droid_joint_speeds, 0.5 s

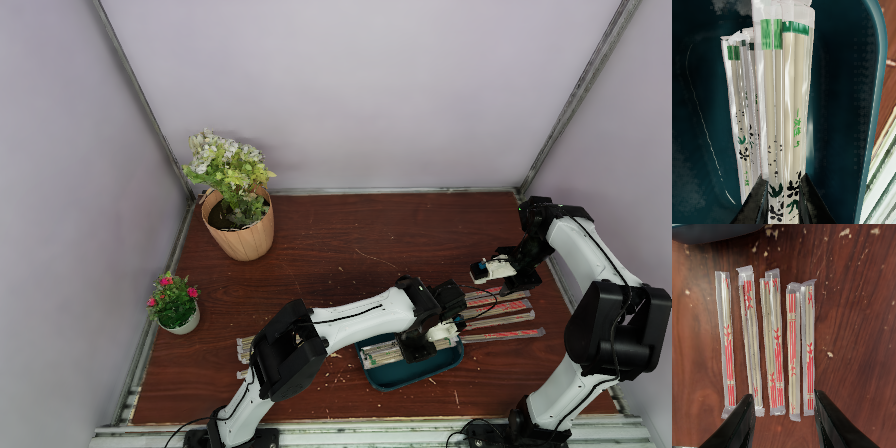R joints -9 101 85 -73 -9 -108, 319 -325 123, -3 17 -98, 99 16 -1, 40. L joints -65 122 102 -64 2 11, 179 -94 83, -1 -12 -99, -97 -24 3, 18. Camera -102 75 896, 62 0 -78, -2 -100 -1

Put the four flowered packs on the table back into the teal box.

[0.00, 0.00, 0.00, 0.00, 0.00, 0.00, 0.54, -0.04, -0.01, -0.01, 0.00, -0.01, -0.04, 1.00]
